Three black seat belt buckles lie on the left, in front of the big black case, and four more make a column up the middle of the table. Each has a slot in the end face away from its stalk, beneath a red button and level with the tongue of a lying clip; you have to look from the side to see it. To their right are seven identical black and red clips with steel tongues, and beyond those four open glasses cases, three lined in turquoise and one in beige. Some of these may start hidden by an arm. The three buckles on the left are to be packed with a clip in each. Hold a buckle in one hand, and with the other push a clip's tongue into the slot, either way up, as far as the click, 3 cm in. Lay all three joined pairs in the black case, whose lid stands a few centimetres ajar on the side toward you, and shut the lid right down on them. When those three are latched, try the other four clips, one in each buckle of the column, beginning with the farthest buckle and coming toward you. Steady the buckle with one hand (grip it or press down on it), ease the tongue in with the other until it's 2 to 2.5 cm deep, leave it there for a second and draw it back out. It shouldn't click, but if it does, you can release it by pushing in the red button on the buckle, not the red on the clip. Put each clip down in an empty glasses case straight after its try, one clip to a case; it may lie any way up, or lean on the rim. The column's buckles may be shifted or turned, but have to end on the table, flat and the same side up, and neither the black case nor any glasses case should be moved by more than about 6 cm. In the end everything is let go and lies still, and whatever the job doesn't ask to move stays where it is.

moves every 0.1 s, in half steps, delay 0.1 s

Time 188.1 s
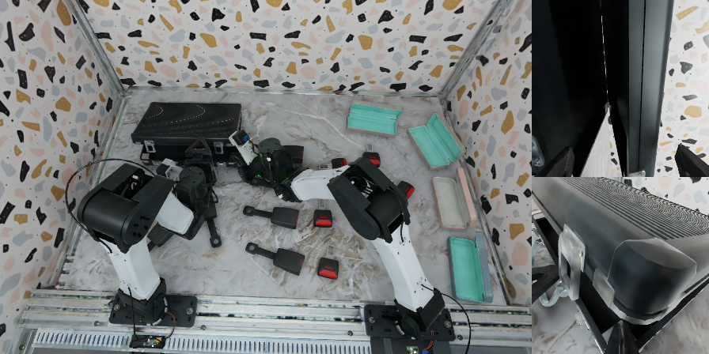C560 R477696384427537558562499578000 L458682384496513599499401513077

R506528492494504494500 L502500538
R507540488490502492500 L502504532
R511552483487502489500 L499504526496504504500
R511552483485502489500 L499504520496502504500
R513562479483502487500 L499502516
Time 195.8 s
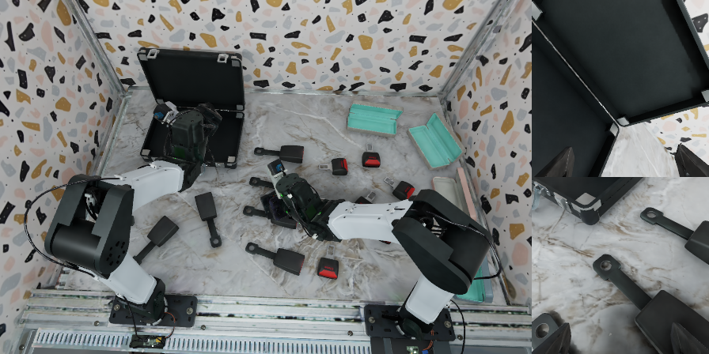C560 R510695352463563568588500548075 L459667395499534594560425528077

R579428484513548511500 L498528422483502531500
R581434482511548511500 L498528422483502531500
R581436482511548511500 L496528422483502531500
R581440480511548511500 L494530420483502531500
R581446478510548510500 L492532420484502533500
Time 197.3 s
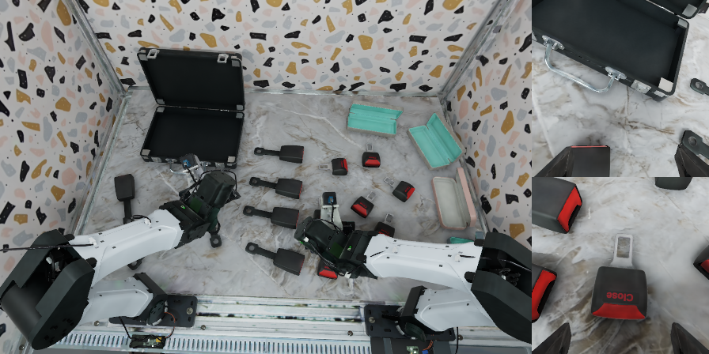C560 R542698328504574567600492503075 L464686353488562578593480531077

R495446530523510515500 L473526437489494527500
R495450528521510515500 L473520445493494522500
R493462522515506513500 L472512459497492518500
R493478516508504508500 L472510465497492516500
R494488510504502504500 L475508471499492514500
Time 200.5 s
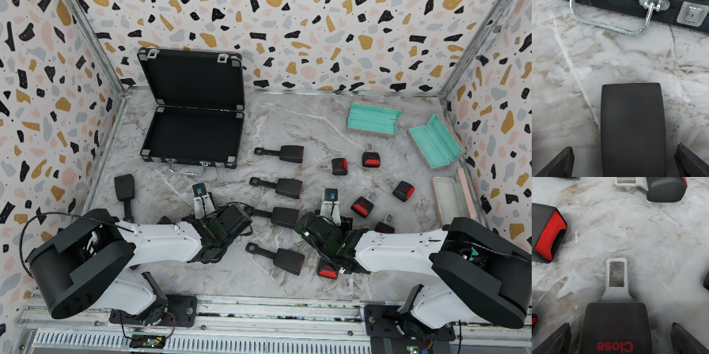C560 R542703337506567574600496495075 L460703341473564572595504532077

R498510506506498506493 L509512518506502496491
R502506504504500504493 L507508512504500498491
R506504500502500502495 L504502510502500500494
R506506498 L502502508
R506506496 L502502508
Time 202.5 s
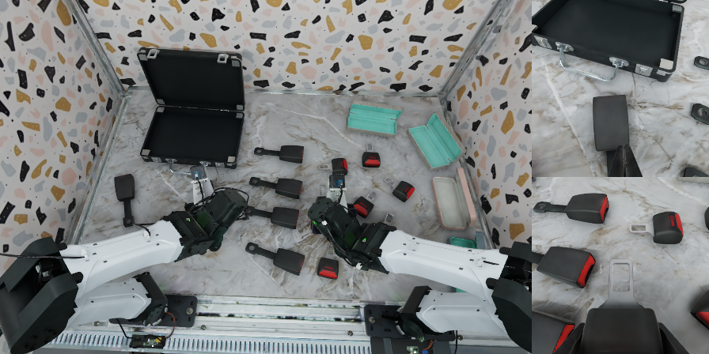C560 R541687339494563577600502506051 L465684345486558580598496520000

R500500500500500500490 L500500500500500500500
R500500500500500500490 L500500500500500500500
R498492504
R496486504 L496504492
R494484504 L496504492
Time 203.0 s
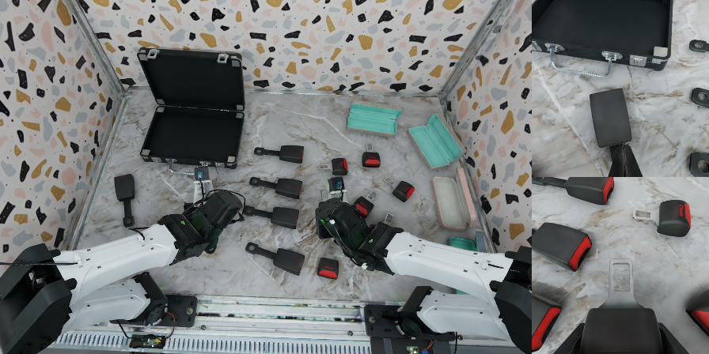C560 R543691338491567574599497514051 L465685345490560579599500512000

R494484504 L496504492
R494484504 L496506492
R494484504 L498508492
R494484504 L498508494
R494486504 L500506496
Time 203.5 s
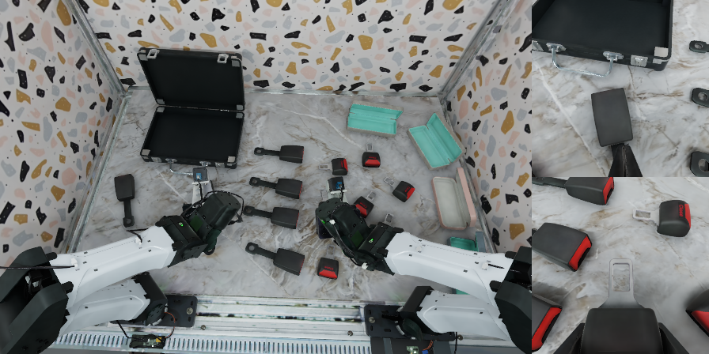C560 R543691338491567574599498514051 L464685344490560580599500512000

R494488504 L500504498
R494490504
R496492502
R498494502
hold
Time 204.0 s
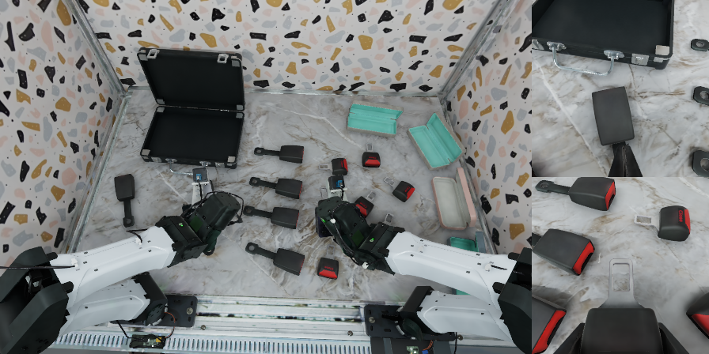C560 R543689338490566575599499514051 L464685344490560579599500512000

hold
hold
L498508502498494500540
L494516506496488500540
L490522510494482500540
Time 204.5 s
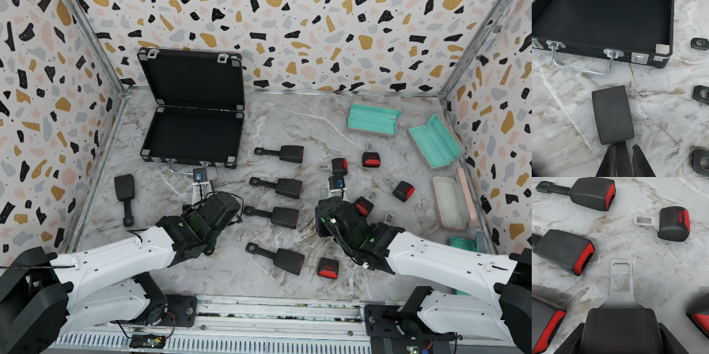C560 R543689338490566575599499514051 L464686344490561579599500513025

L489520515494480500538
L491510518498480498531
L493502520500480496513
L493502520500480496500
L491502518500480498500
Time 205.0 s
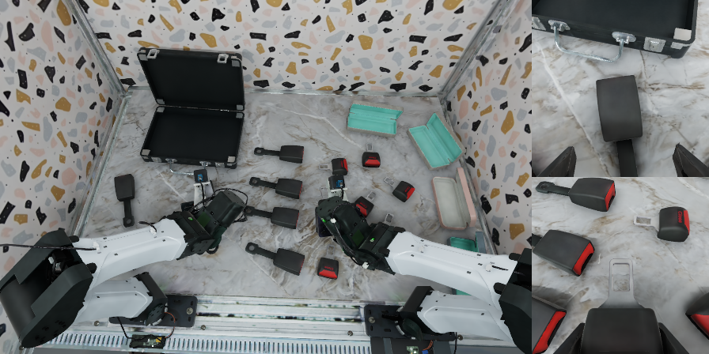C560 R543689338490566575599499514051 L463692345483565574598502521074

L489504519500480498500
L491502514502484500500
L493496512504488500500
L495492512504492502500
L495490512506494502500
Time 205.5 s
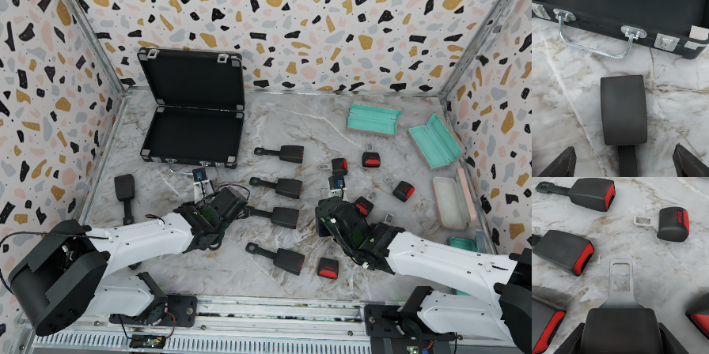C560 R543689338490566575599498514051 L462694346479567571596501527074

L495490512504494502500
L495490512504494502500
L496490510504494502500
L498494506
hold
hold
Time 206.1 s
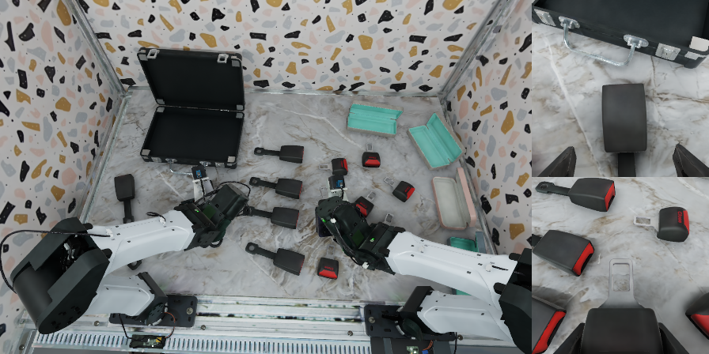C560 R543689338490566575599498514051 L461692347477566572595501530074

hold
hold
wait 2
L500514510502500500500
L499528520
L497542530506498500500
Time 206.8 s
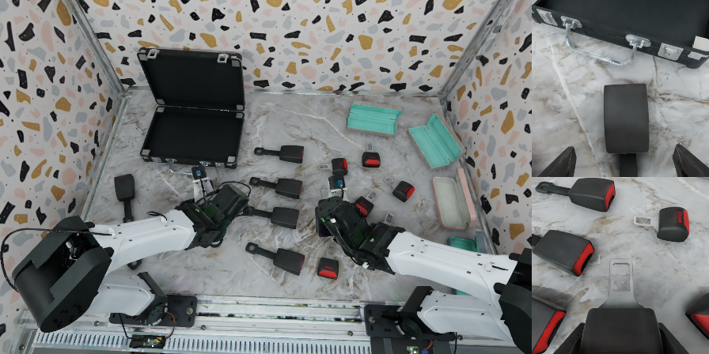C560 R543689338490566575599498514051 L461693348476566571595502531074

L494550534508500500500
L497548528508502500500
L501540524508502500500
L507526518508504498500
L505520512506502498500
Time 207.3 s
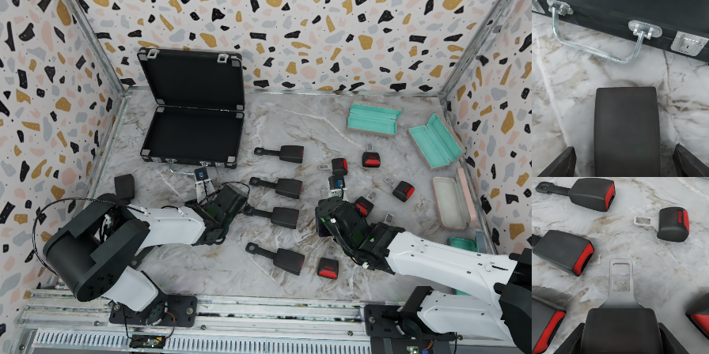C560 R543689338490566575599498514051 L460703352473564572595503533074

L498512504504502498493
L496508502504502498493
L494506498502502500495
L494506496
L496506496
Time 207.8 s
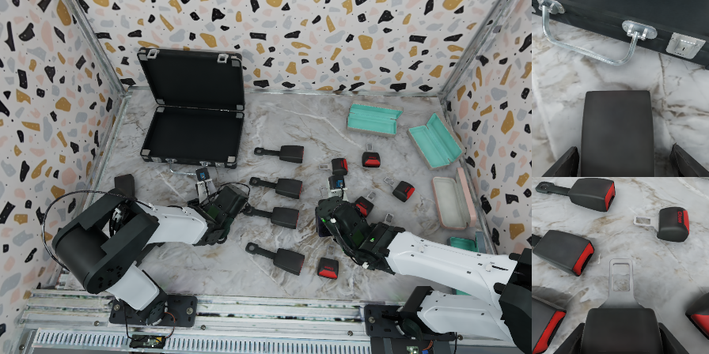C560 R543689338490566575599498514051 L461704354474563573595501533069

L494506496
L496506496500502502460
L498504498500502500460
L500502500500502500460
L502502500500500498460
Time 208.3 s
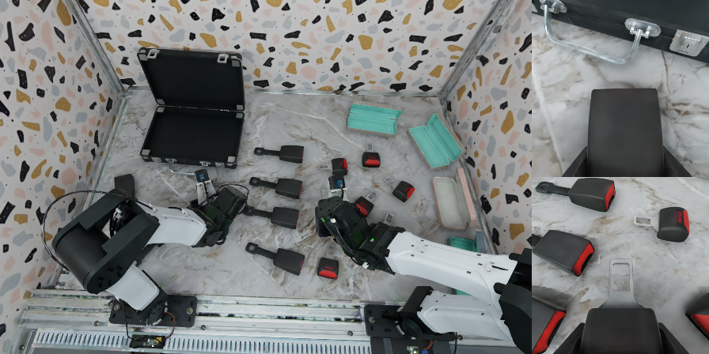C560 R543689338490566575599498514051 L460705354474562574595502532048

L502502500500500498460
L502502498500500498460
R498496500500494500490 L502476500
R496490500500488500490 L500450498
R492490498500480500490 L504422498498506498490
R490492498500472502490 L510394502502510498490
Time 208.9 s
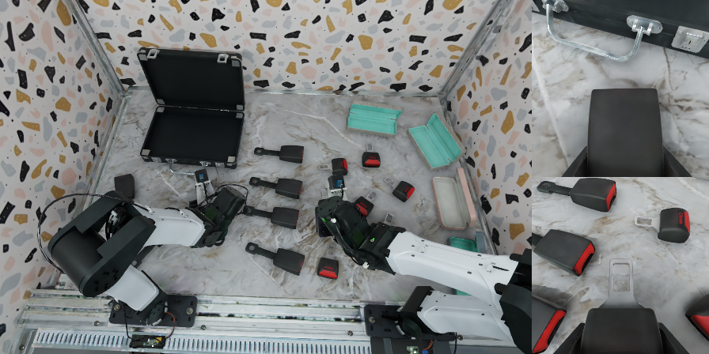C560 R543689338489566575599498516051 L459703352474564572595503531048

R490498496498470502490 L516392507506510498490
R486504493498462502490 L522418499504524500490
R483510489498456500490 L527450489500536502490
R479512489498450500490 L533472482500548502490
R475508489500448502490 L537480480500554502490
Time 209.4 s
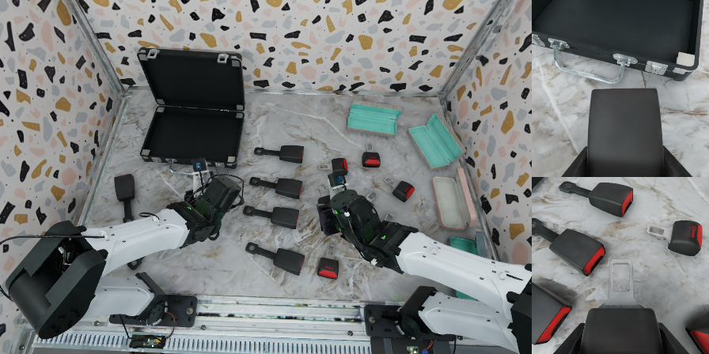C560 R543687339478566572595498531051 L462690351484564575598501519048

R471506487500444502490 L543482486504556500490
R469504485500442504490 L552472493508556494490
R469502485502442504490 L558466497512558491490
R469502483502442504490 L560462497511558489490
R467504482502440504490 L560460497513558489490
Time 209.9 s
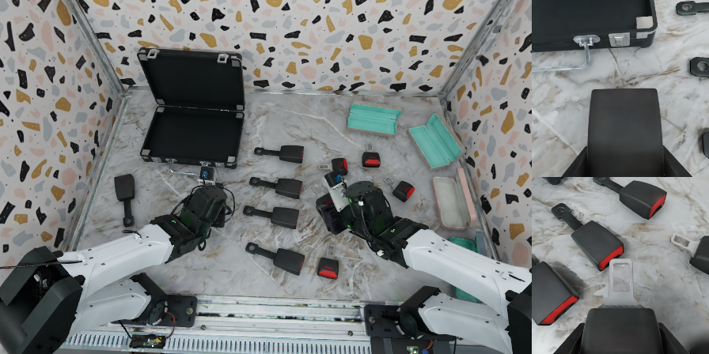C560 R541687340459567562583498556051 L466693345509569572599504484048

R467504482500440504490 L562460495513560487490
R467502484500440506490 L562460493513560487490
R465494486502440508490 L564458493513562485490
R465492484502440508490 L566456493513562485490
R465494480500440506490 L566454491515564485490
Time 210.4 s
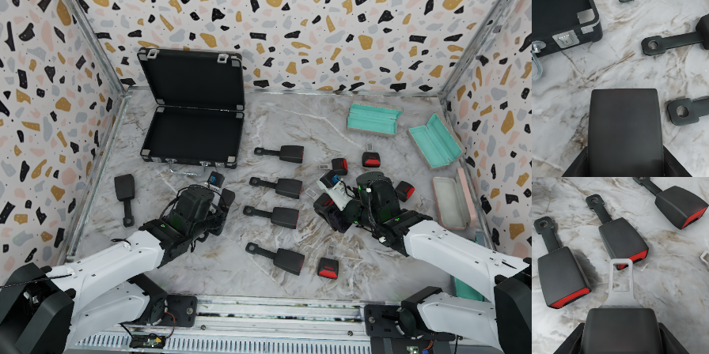C560 R539689341445567550566498575051 L471694342530570565590502457048

R467496476498440506490 L566454489515564485490
R471498473498440506490 L565454487517566483490
R473500471496440508490 L565454487515566483490
R474502469496440508490 L565456485515566483490
R476500467494440508490 L567454485515566485490
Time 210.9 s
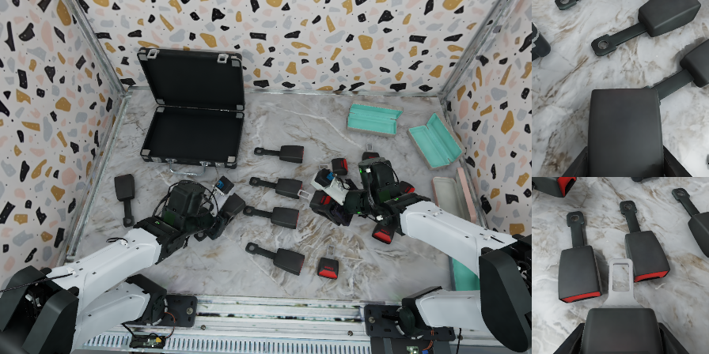C560 R536688342434567533542497591051 L477694338550571550572498431048

R478500465494442508490 L567448487515566483490
R478500463492442508490 L568442489515566481490
R480502461492442508490 L565444487515566481490
R478502459490444510490 L561450483513566483490
R478500455489444511490 L559452479511566483490
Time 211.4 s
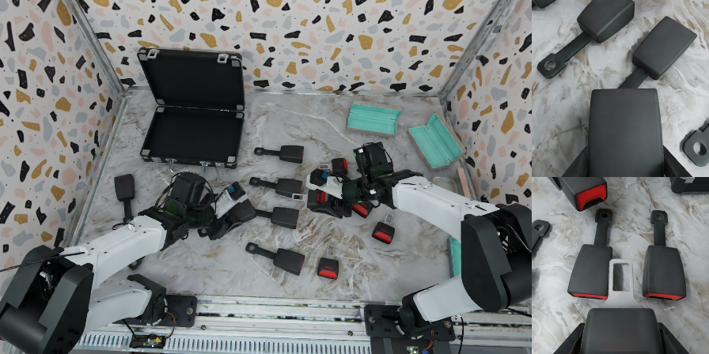C560 R533688343428568513513495599051 L484694334565569530545497411048

R470498453489454511490 L551454481509556484490
R464498452487464511490 L543454484509546482490
R462498452487474513490 L535456486509536482490
R460498454485478513490 L531458488507528484490
R470496461485484511490 L530458495505522484490
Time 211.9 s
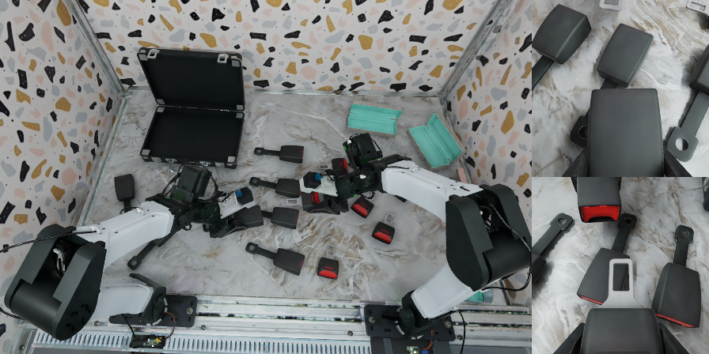C560 R528689341427569498492495600051 L489694331572569513521497402048

R472496465485488511490 L528458499505518484490
R472494467487490511490 L526458501505514484490
R470498465485492511490 L526458499505512484490
R470498467485492511490 L526458501503512484490
R473498473485494511490 L524458501505512482490
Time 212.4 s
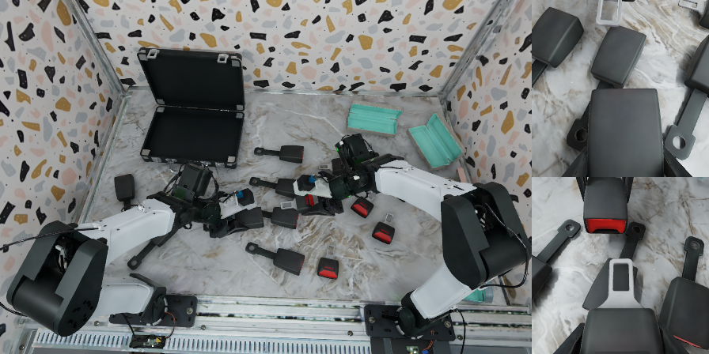C560 R525688339427569495488495599051 L489693331572568511518497402048

R479498475487496511490 L522462501503510484490
R483496477487496511490 L516474497501508488490
R485496477487496511490 L510482498502504492490
R487496475486496509490 L506488498
R487498475486494509490 L504494500
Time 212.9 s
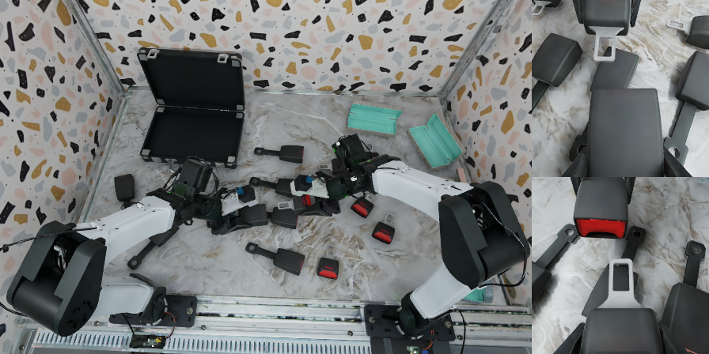C560 R524689340427568495489495599051 L492689331577563509514497401048

R489498475486494509490 L502494502
R491498476488494509490 L500496502
R493498480488496507490 L500496502
R497500484492498504490
R499502488494498502490
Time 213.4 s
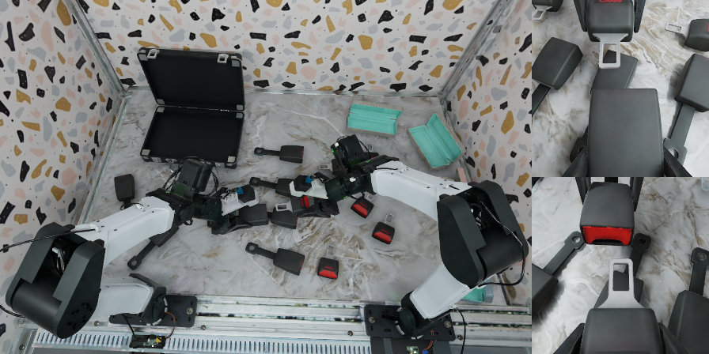C560 R522688338425565492487498599051 L492688331577563509513498401048

R502504492
R502504494 L498504500
R502506496 L498504500
R502506498 L498504500
R502506498 L498504500
R502504500 L498504500
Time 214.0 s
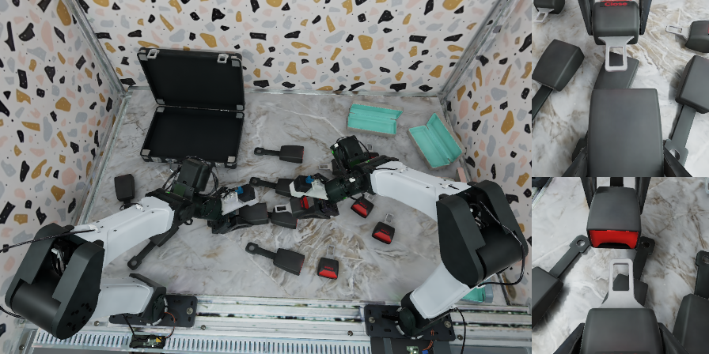C560 R522688337424564490486500599051 L492688332578562510514498401048

L498504500
L498504498
L498504498
L498504498
L498504500
L500504498
L500504498
hold
L498504500
R496504496 L498504500
R490506492 L498504500
R485508489
R488504495
R486498503
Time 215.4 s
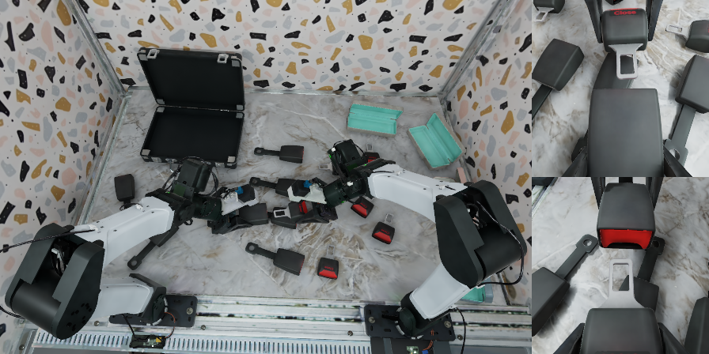C560 R521690334425564487485502599051 L492688332578562510514498401048

R484496509504504500490
R482494509504504500490
R487494511504504500490
R493496512504504500490
R497496512504504500490
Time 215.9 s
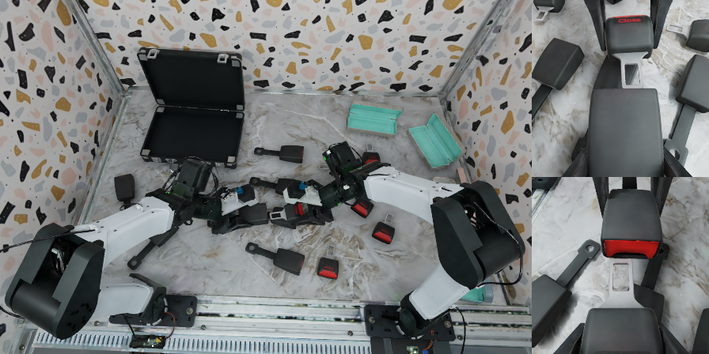C560 R518690333425564487485503599051 L492688332577563510514498401048

R497496512504504500490
R497496512504504500490
R497496512506504500490
R498496510
R498496506
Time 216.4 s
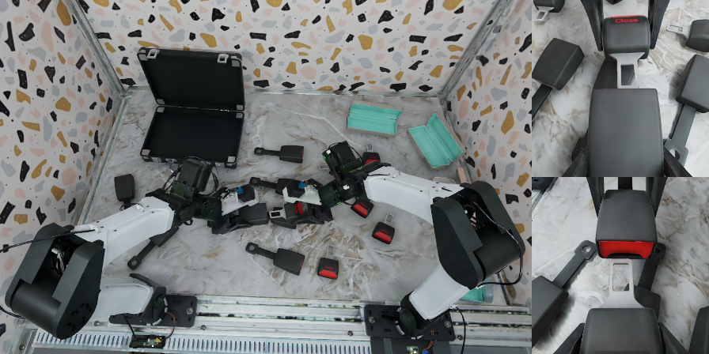C560 R518690334424565488486502599051 L492688332577563510514498401048

R498496504
hold
hold
hold
hold
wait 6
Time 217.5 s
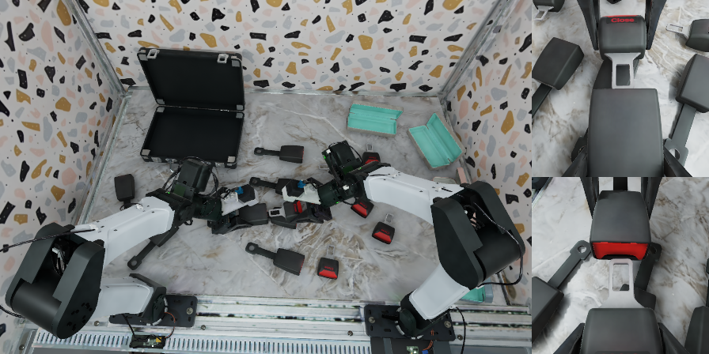C560 R518689335424565490487500599051 L492688332577563510514498401048

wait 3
R492500498
R482500501500502500490
R474500501
R470502503
R468496502500500504490 L508490500504504496490
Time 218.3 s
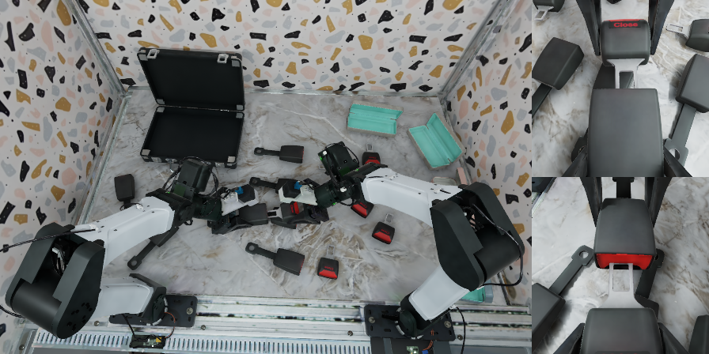C560 R514689333425565489486500599051 L492688332577563510514498401048

R464488500502494510490 L516480501506506492490
R460480496503490514490 L522470503509508488490
R452474492503488518490 L528462505513512483490
R443466491503486522490 L534454506515514479490
R433460489505482526490 L540444506517516475490
